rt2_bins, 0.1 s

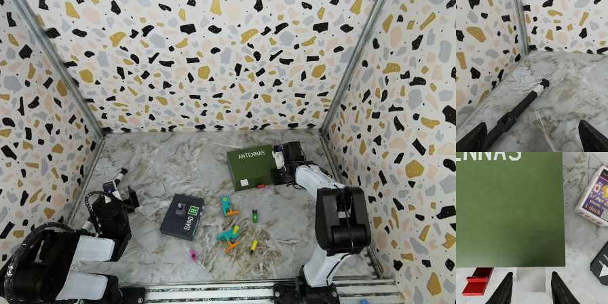R 409 -274 87, 48 10 -87, 20 -98 0, 41. L 327 354 120, 88 42 -22, 41 -91 -11, 93. Camera -119 -55 884, 64 -2 -77, -3 -100 0

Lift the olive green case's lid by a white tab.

0 128 128 128 128 128 128 161 128 128 128 128 128 128 0
